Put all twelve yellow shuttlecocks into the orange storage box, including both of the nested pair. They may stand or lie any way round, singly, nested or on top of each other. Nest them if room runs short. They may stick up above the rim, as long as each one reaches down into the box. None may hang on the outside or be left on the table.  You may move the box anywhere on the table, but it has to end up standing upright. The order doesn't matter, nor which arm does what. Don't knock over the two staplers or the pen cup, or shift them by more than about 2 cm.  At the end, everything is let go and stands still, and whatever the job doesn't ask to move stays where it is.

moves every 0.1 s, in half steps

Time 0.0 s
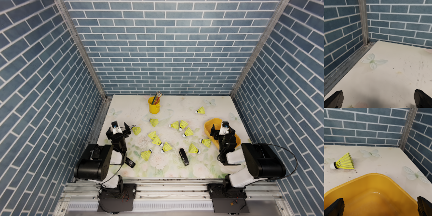C550 R601693374521518596597485482093 L426690372464514592593500536092

R474504484481490491460 L526510511483504489466
R448508467463480481460 L551520521464506477466
R434508459437468465480 L561522528437502456482
R438528455411460451500 L556538520412494444500
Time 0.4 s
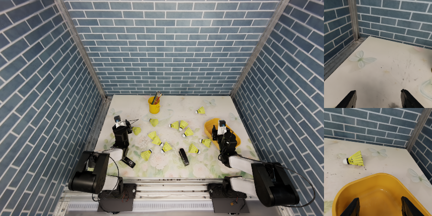C550 R594687371513526596597475494053 L434685379471527592594492532059

R449556454387454442500 L541570498385482438500
R452582440370446437500 L545598476364474431500
R449586426363436435500 L550600465354460430500
R447576416364428439500 L556594456347446431500
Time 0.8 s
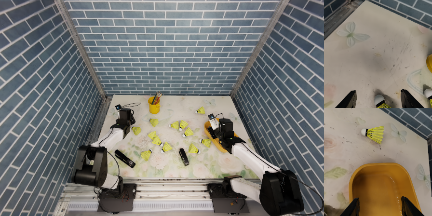C550 R586689371506566575583456533053 L439689387478567570589484544059

R448568406370422445500 L564586450362444445500
R452560396374420452500 L572578445375444458500
R448546392394428463500 L556562429405458472500
R442530392416436472500 L529544414435472487500
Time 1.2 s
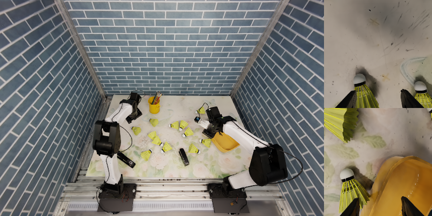C550 R576696364506595532553470579053 L449698390486595528575492565059

R463516409444458483500 L499520411459482497500
R486506437464476491500 L494502442476488499500
R502500463479490496500 L495498465486494500500
R501498479487494499500 L497496475490496502500
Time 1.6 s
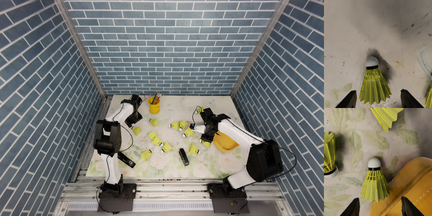C550 R573697356507598518541481589053 L450700384486598517572499569059

R500498486492496500500 L497494483493498502500
R498498490493498502500 L497494492
R498498493 L499492499
R498498496 L500492503
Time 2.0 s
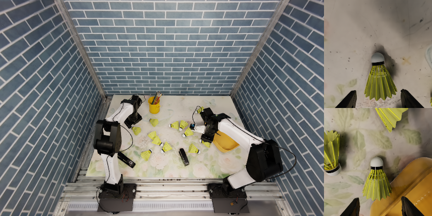C550 R573697355507599516540483590053 L449700381485598512571502570059

L500494506
L499494504
L499496504
L500496503
L500496503
L500496503
hold
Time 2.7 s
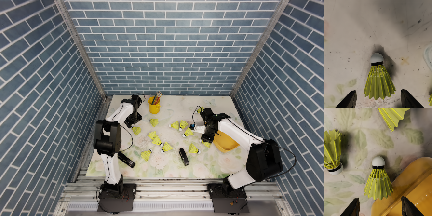C550 R573697354507599514540484591053 L449699381485598513571501570059

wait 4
R499522504 L494522503500494500500
R497544509 L489544506500490500500
R497562511 L486562506500486500500
R499572510 L482578502499484501500
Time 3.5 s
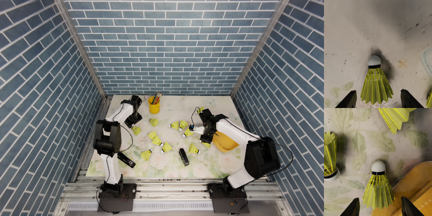C550 R572702355507599513540485591053 L449701382485598515569499572059

R500576511 L480592500496486502500
R502578516 L480604503494488503500
R503572514 L482602502494490503500
R502560513 L483592500494492503500
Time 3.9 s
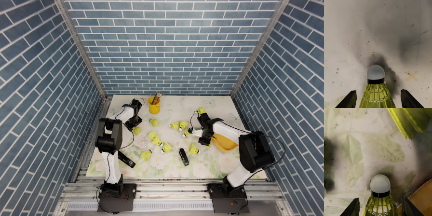C550 R573713357507599512540486591053 L448712383485598514566499575059

R500540511 L484570499496494502500
R499528507 L486554500496496502500
R500520503 L486544495494496503500
R501516496 L488542489492496503500
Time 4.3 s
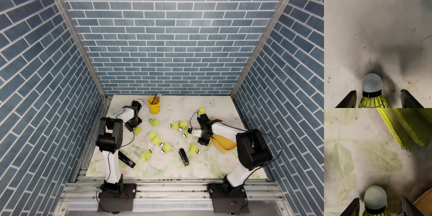C550 R573716359507599515540484590053 L448715385485598517566497575059

R501514493 L487542485490498504500
R503512489 L488542483489498503500
R503512489 L487542482489498503500
R503512489 L487542482489496503500
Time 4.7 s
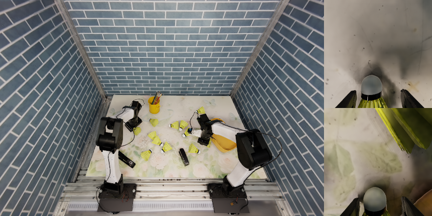C550 R573717359507599515540484590053 L447716384485598516565498576059

R501510490 L488536483490498504500
R500506494 L493520490494498503500
R500504497 L497504497
hold
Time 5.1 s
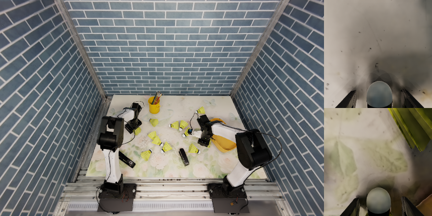C550 R573718358507599514540484590053 L446720383484598512565501576059

hold
hold
R499498499499498499460 L497498500500498500460
R500496497499500499460 L499496499500500500460
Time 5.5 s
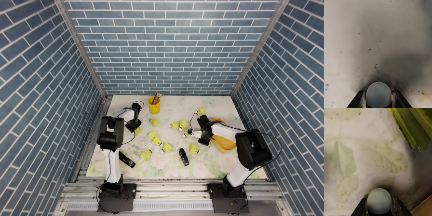C550 R573718358507599514540484590033 L446720383484598513565501576038

R481464485499500499466 L503456497500500500462
R465432473500500497471 L507416493500500500465
R471388478501520501471 L535370489500504500465
R489352495506542506471 L565330490504508498466
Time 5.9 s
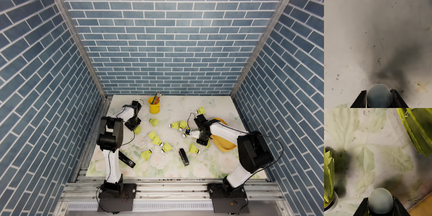C550 R568710355506599513540486591030 L447712383483598511564502577032

R522364515506578508490 L613342480504518498469
R541398517500602511490 L649378463501524499471
R553438514495618511490 L666432448494526500471
R551458516492624514490 L667466447492522500471
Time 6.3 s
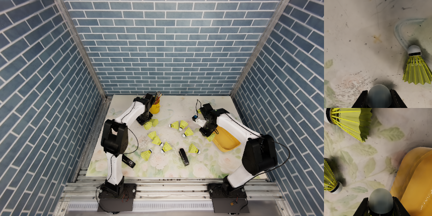C550 R573694360506599513577487562030 L472694381486597518575498566030

R547474523493628513490 L664484455493518502490
R547478529496630513490 L663496459493516502490
R546482533499630513490 L658512460494514503490
R546484536500630511490 L652522463496514502490
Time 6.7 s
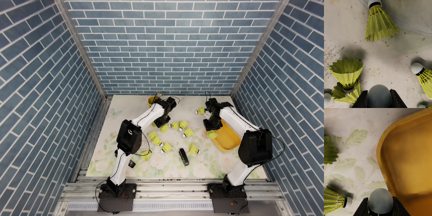C550 R581693366506600507600493506030 L500696377489598518582499557030

R546486539500630511490 L619534468496510502490
R548488543502630510490 L591540474496506502490
R552492547500632508490 L546564481
R556496548500632508490 L521582490
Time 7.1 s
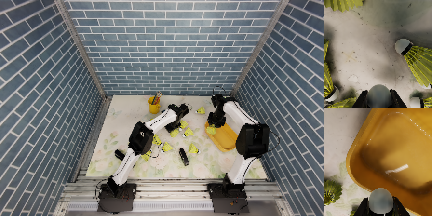C550 R588693374503600503584499446030 L514706373488598517585502553030

R559500551500612506490 L508594494
R562504551499592504490 L511592500
R540532533499558501490 L519558507504502496490
R520558517499534499490 L520526508506502494490
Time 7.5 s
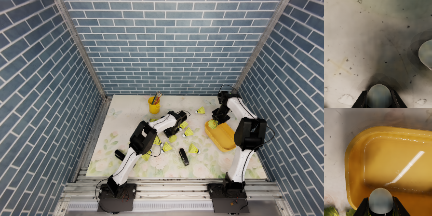C550 R596698381501600501555500416030 L513719371486598515584504554030

R506582500500516497490 L520502508506502494490
R500594506503510497490 L517500502504502496490
R502588513506506497490 L513500498
R502576521508504497490 L511500497
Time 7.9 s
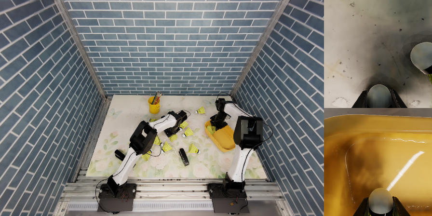C550 R596712379501600497551497414030 L514719373487598517584501554030

R502544521508504497490 L508500497
R502518521508504497490 L506500497
R503502517507504496490 L506500497
R502498510504504496490 L506500497
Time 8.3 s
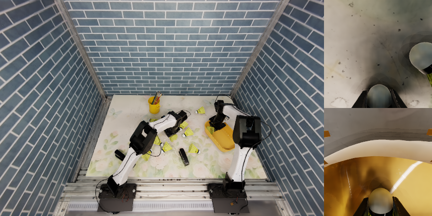C550 R596717381501600501551500414030 L514719373488598517584501554030

R502498504 L504500496
L503500497
hold
hold
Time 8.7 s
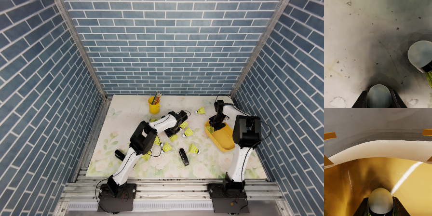C550 R596717381501600501549501413030 L514719373488598518584501554030

hold
R504498501
hold
hold
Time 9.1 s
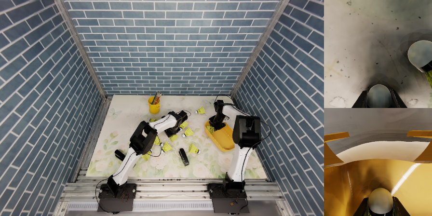C550 R596717381502600501549500413030 L515719373488598518584501554030

hold
hold
hold
R499458499 L500498497499500499524
R500418497 L500496497497500500524
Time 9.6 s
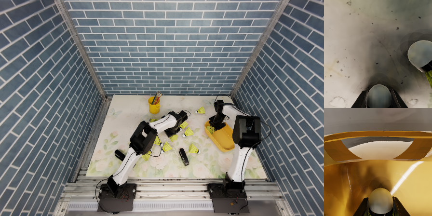C550 R597715381503600500549499413030 L515719373488598518584501554042

R503398486504470501490 L503454491497500500521
R504392470509442503490 L503412486
R505412457511412503490 L460384473499506499500
R506436456513394501490 L408378457499512499500
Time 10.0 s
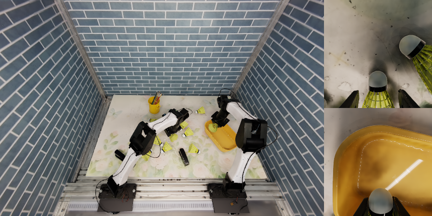C550 R597702379502600506570503429030 L514711370488598517585502552052

R505464457513382501490 L356386443497524497500
R505476466514376500490 L332392453501534493500
R504472473520372497490 L328410463505546489500
R504466479527370495490 L337426468508554488500
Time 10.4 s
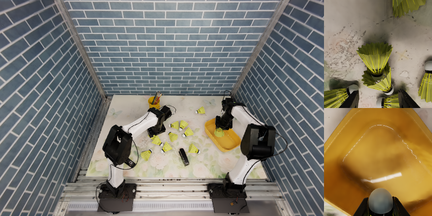C550 R599699371500600509597502477030 L486696360490598515591503542052

R504458470527390495490 L346434467512558490500
R505454463524412495490 L349436467515560493500
R501464476518442498490 L348436462518554495500
R497476492513464501490 L345436460520548500500
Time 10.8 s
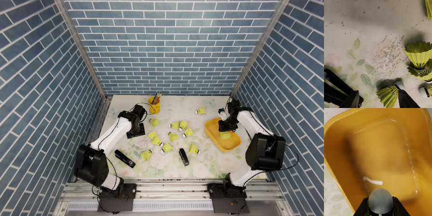C550 R601694366499599516599499517030 L458687353497598521597498523052

R493488502509480505490 L346440455518534504500
R493494502506488506490 L349444453514524508500
R494494503507494507490 L376456456510514507500
R496494502507496507490 L399464461506506506500
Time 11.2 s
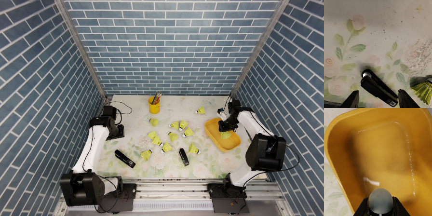C550 R601694366497599517597499522030 L432678346494596527598500521052

R496494502506498506490 L447478474504510504500
R496492502504498504490 L478482488504510501500
R496492504 L499482499508512500500
R499494501 L503480503510508498500
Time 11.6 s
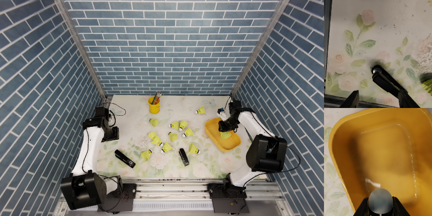C550 R601694366495598518597501524030 L428678343494597525598501519052

L502480504511506500500
L500480506511504500500
L499482507511502500500
L499488507508500500500
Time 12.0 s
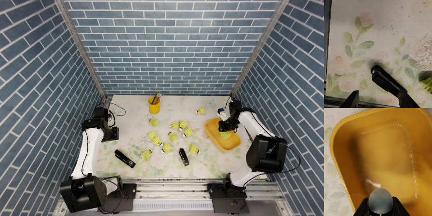C550 R600693366495598519597501524030 L428677343495596527599501517052

L497492509
L497494509
L497496506
L499498504
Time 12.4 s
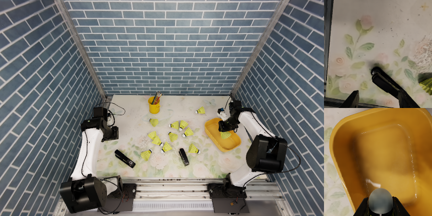C550 R601693366495598519597501523030 L428676344495595529599500517052

hold
hold
hold
hold
R501530501
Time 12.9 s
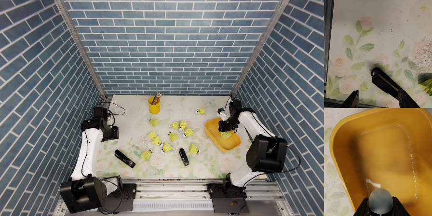C550 R601693366495598519597501523030 L428676344495595530599500517052

R501564501501504499490
R500596500
R500616500
R502606510
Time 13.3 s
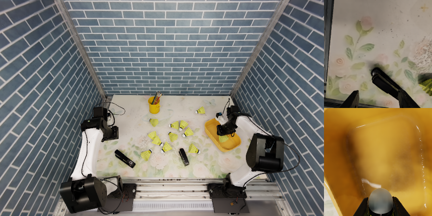C550 R600703364495598518597501523030 L428676344495595530599500517052

R502600513
R502568513
R502542510
R502524507
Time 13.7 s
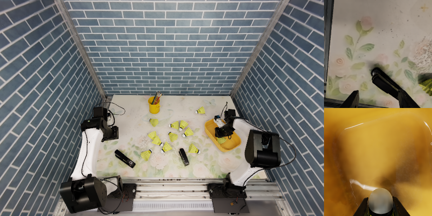C550 R601712366495598521597500523030 L428676344495595530599500517052

R501524499
R500522492494504500524
R500520489494504500524
R501470484494502500521
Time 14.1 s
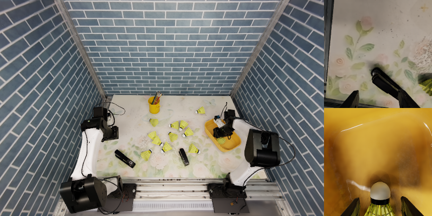C550 R601714366495598521598500522053 L428676344495595530599500517052

R502424480
R524394512496504502500
R548374548500506503500
R576422586496512510500
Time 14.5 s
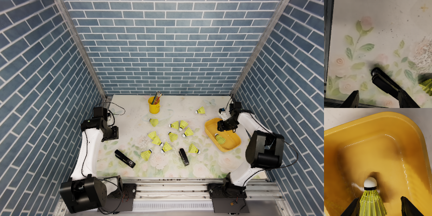C550 R607697374497597526599499517053 L428676344495595530599500517052

R584488597485514522500
R584538600478512529500
R577546601480508533500
R559524586488504527505
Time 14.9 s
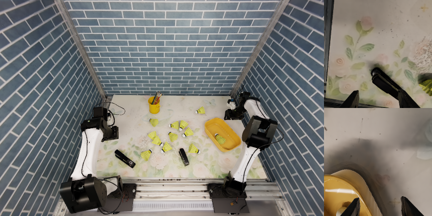C550 R625701395490597521599509506054 L428676344495595530599500517052

R541508573493500521505
R511502527492496517500
R490504496490494513500
R475506477488494513500
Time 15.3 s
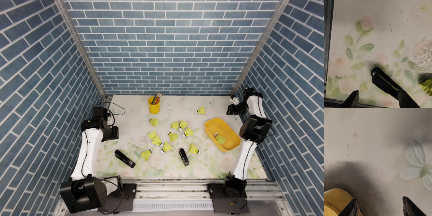C550 R631701403486597522599513504057 L428676344495595530599500517052

R478504482490494510500
R483504489495496509500
R486504495497496506500
R490506496497496506500
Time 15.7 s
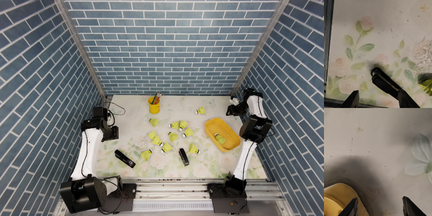C550 R629700402484597519599516505057 L428676344495595530599500517052

R491506497
R493506499
R497504500
hold
